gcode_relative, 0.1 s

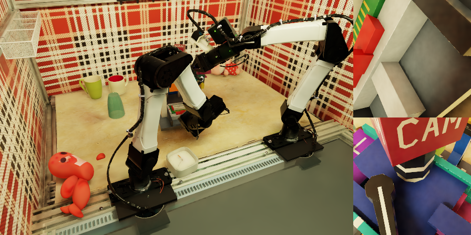R 285 -23 252, 69 41 -59, 50 -86 -1, 31. L 228 45 27, 78 5 -62, -55 -41 -73, 0. Camera -517 394 640, 75 -32 -58, -39 -92 0

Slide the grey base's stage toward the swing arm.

T1 G91 G1 X-3.2 Y-1.4 Z5.7 A0.0 B0.0 C0.0 S29.9
T2 G91 G1 X-1.2 Y-1.8 Z1.2 A-0.7 B0.0 C0.2 S0.0
